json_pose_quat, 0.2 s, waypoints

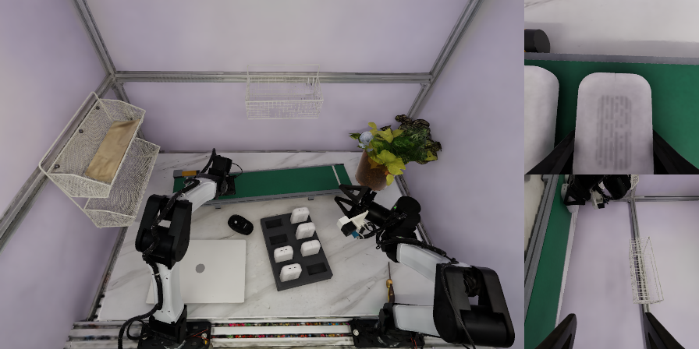R 344 -192 229, 63 78 -1, 1 0 100, 61. L 491 211 71, 57 7 -82, 12 -99 0, 60. Camera -119 70 887, 64 -2 -77, -2 -100 1
{"right": {"position": [0.344, -0.192, 0.229], "rotation": [0.232, 0.240, 0.669, 0.664], "gripper": 0.061}, "left": {"position": [0.491, 0.211, 0.071], "rotation": [0.020, -0.951, -0.059, -0.302], "gripper": 0.060}}

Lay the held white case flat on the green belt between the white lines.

{"right": {"gripper": 0.060}, "left": {"position": [0.493, 0.210, 0.067], "rotation": [0.016, -0.952, -0.055, -0.302], "gripper": 0.047}}
